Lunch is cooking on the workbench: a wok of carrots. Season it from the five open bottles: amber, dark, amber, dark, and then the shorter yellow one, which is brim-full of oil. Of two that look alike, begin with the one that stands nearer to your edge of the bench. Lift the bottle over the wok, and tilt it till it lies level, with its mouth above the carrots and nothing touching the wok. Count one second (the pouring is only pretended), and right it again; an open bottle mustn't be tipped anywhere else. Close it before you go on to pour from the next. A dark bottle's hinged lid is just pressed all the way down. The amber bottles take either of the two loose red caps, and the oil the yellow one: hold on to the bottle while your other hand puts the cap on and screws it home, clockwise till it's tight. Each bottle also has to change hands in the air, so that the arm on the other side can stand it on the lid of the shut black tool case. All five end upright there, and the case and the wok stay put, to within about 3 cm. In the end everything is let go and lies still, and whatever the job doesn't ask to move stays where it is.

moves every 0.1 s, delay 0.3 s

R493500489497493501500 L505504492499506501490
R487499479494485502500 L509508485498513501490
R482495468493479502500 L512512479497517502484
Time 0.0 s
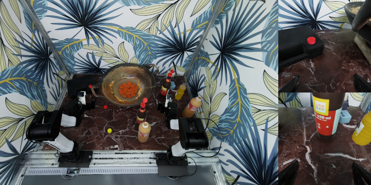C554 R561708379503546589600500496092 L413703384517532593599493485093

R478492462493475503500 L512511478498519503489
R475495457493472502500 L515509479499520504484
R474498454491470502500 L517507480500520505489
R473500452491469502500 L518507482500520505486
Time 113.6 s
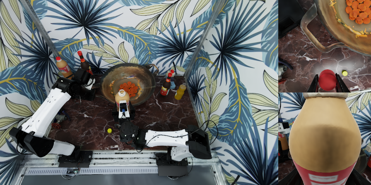C554 R484645339485498599599502515066 L435664358507592539599499484028

R498545494501498495490 L522484473503489498490
R498540494501498494490 L517487477503490498490
R498538495501498494490 L515488480502489498490
R498537495501497495490 L517491480502489499490
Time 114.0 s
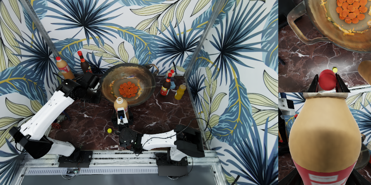C554 R482657337483498599599497517066 L446660352508591540599497488028

R498543495501497495490 L523490479502489499490
R499538495501496494490 L519494482501491500490
R499537496501497494490 L517496484501490499490
R500532496501497495490 L515497485501489499490
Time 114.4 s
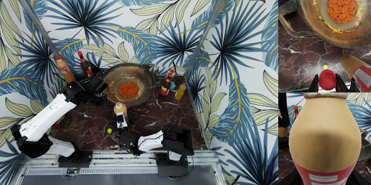C554 R480669337483498598598493517066 L456655345511590543599492492028

R501534497500497494490 L516497485502490499490
R503532497500497493490 L515497486502492499490
R504520497500498494490 L509499490502492500490
R503512497500498496490 L504500493502492501490
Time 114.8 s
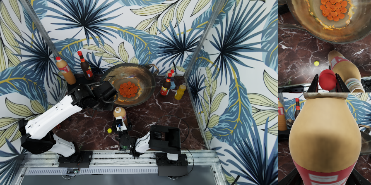C554 R479680336481499598598488519066 L466654339512589543599489496028

R504507497500498496490 L502500494502493501490
R504507498500499496490 L500501495502495502490
R504508498500499495490 L499500496502496502490
R504508497500499495490 L499500497502496502490
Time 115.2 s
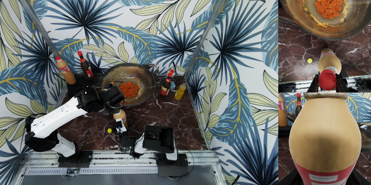C554 R479685336480499598597487520066 L473654335513589544599485500028

R504508498500499495490 L499500497502496502490
R502506499500499496490 L499501497502497503490
R501503499 L497501498502497503490
L495500500502497503490
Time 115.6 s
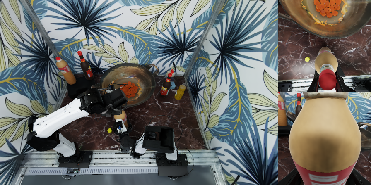C554 R479686336480499598597485520066 L476654333513589544599484502028

L492499501502498503490
L492499501503498503490
L491499501502498504490
L491500501502499504490
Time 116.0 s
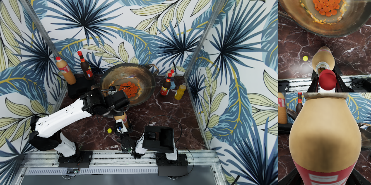C554 R480687336479500598596483521066 L478654332513589544599483504028

L492500501502499503490
L494500501
L496500500
L497500499
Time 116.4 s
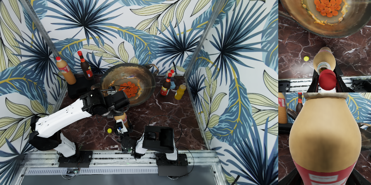C554 R480687336479500598596483521066 L477654332512589545599485504028

L498501499
hold
hold
hold
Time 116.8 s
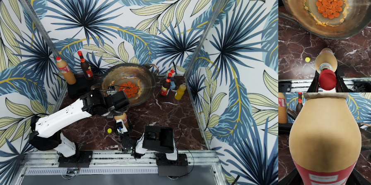C554 R480687336479500598596483521066 L476654333510588546599486505028

L500498500
L500498500
hold
hold
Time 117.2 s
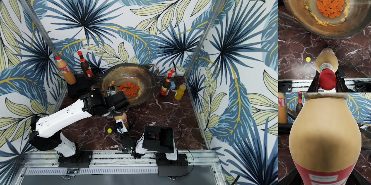C554 R480687336479500598596482521066 L475655332509588546599487505028

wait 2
L502506500
L502512500
L503514500
L504511501
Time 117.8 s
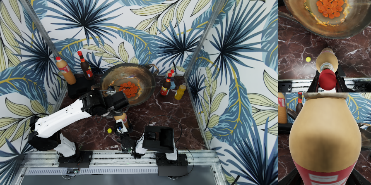C554 R480687336479500598596482521066 L475654332510588546599487505028

L506509502
L505509502
L505508501
L503509501
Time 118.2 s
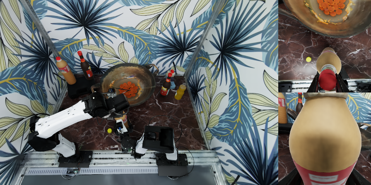C554 R480687336479500598596482521066 L475659332509589546599488505028

R495499499499492501490 L506509501501508499490
R492500498498484500490 L509508502502516499490
R491500497497478499490 L510503501503524498490
R490499497496474500490 L509500501503528499490
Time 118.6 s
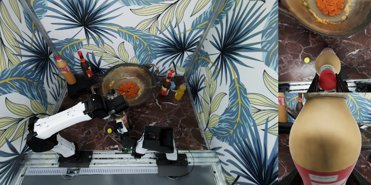C554 R480687336478500598596481521066 L476661332510588546599486504028

R489500496495473500490 L509500502504530499490
R489501495495473500490 L509500502504531500490
R489502494495473500490 L508500500504532500490
R489501493495473501490 L508499500504533501490
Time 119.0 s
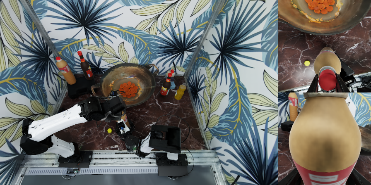C554 R480687335461503592590481539066 L476663331520587546598486484028

R490501492494472501490 L509499499504533500490
R491501491494472501490 L509499499504534500490
R492501490494472500490 L508499498504534500490
R492501488494472500490 L507499496504535500490
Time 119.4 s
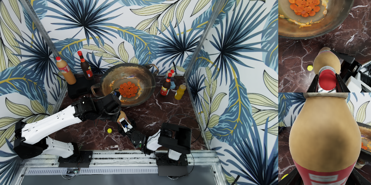C554 R479688335441508580578482560066 L476663332531586541590488457028

R492501487494471501490 L506499495504535500490
R492501485494470501490 L506499494504536500490
R492501484494469501490 L505500492504538501490
R500500500500500500490 L500500500500500500490
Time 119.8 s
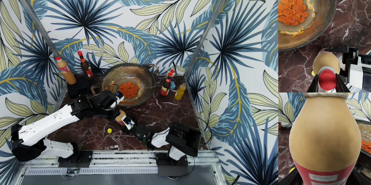C554 R478688335425512565563485576066 L477663333541584535575491435028

R500500500500500500490 L500500500500500500490
hold
R502500504 L502500503
R502500503 L503500502
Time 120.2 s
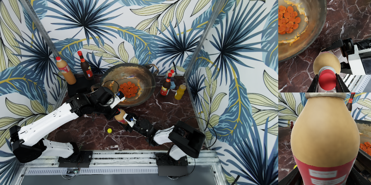C554 R479688336416513553552487584066 L476663334545584530564493423028

R502500503 L503500502500501499514
R502500503 L503500502500501499506
R502500503 L503500501500501499505
R501500502 L503500502
L503500502
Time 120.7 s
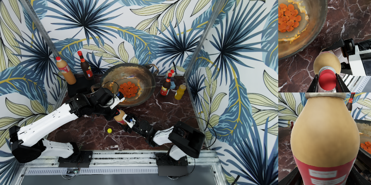C554 R478688335417513554552487584066 L476663333545584530565493424032

L503500501
L503500501
L502502501
L502504500
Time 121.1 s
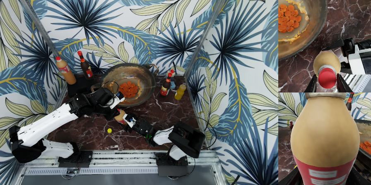C554 R479688336417513554553487584066 L476663333545584531564493424034

L501504500499500500467
L501503499499500500467
L501502499499500500474
L501501499499500500474
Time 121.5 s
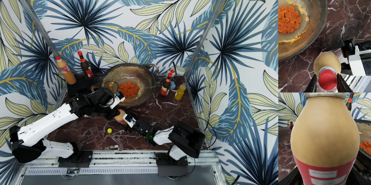C554 R479688336417513554553487584066 L476663334545584531564493424031

L501501499499500500474
L501502499501508501490
L501503499502516501490
L501503499503523501490
L501503498504528502490
R497500497 L500503495504525503490
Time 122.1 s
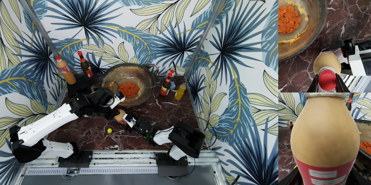C554 R479688336417513554553487584066 L476663334546583530563493422028

R496500495499496501490 L500503491504521504490
R495500493499495501490 L498503488504518505490
R495500492499495501490 L498503488504517505490
R495500492499495500490 L498503488504516505490
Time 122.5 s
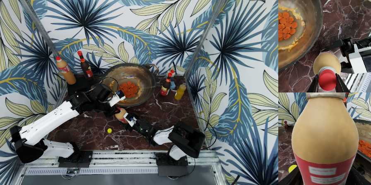C554 R480688338420513559557486581066 L477663337552582525555491417028

R495500493499495500490 L498503488503515505490
R495500493499495500490 L498503489503514505490
R495500493499495500490 L497503490503512505490
R495500493499495500490 L498502491503511504490
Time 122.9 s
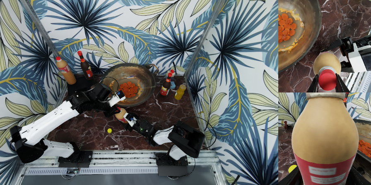C554 R480688338420513559557486581066 L477663337552582525552492415028

R496500494499496500490 L499502492503510504490
R497500495499497500490 L499502493503509503490
R497500496 L500502495502508502490
R498500497 L500502496502506502490
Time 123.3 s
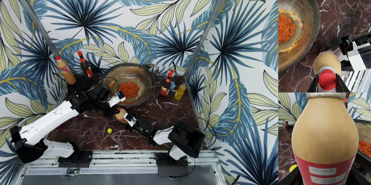C554 R480688338419513557556486582066 L477663336552582523549494413028

R498500498 L501502497501505501490
R499500498 L501502498501503501490
L502502499
L502502499
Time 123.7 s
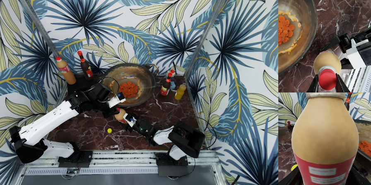C554 R479688337418513556554486583066 L476663335552583522544496410028

L502501500
L502502500
L502501501
L502502501
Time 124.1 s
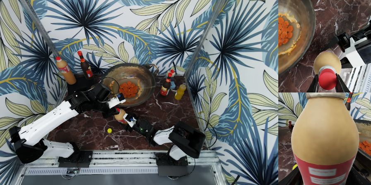C554 R479688336417513555553486584066 L476663334552583521541497409028

L502502501
R501500502 L502502501499498500514
R501500502 L502502501499498500514
R501500502 L502502502499497499512
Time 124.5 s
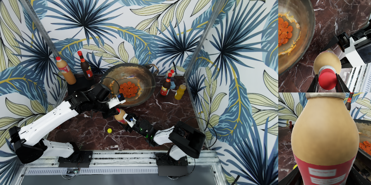C554 R479688336417513555553487584066 L476663334552583521541498409028

R507500512501507500490 L502499509497489497500
R512500519502511499490 L502496516497484495500
R512500520503511499490 L502494515497484495500
R511500518502511499490 L496486511500486487500
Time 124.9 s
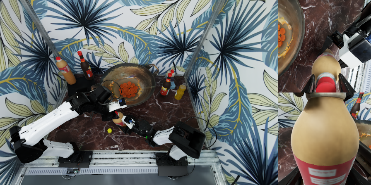C554 R476688331412513546545489589066 L476665330551585515528500404040

R509500516502510499490 L489480505502488481500
R507500512502508499490 L479480496504491475500
R506500510502507499490 L473479490506494472500
R498486507500500504490 L475485489506496472507
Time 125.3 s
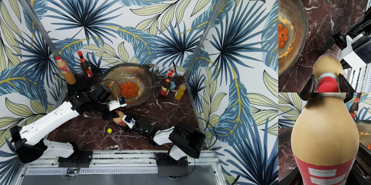C554 R477688333413513548547489588066 L476665332553583518532500405040

R490472504498494508490 L479491491507498472507
R486467501497491510490 L487493493505499477500
R479457498496485512490 L490496498506500477512
R476454497495481513490 L491496502508500477512
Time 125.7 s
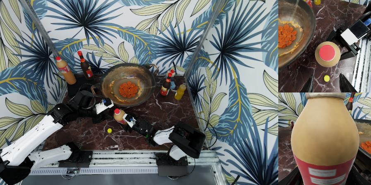C554 R478688336416514553552488585066 L465664330568568528538501407045

R478461497495482511490 L493497503507500480506
R480461497496482509490 L497494504508501481513
R481465497497482506490 L502490506508502481512
R482465499498483505490 L501493507508500482507
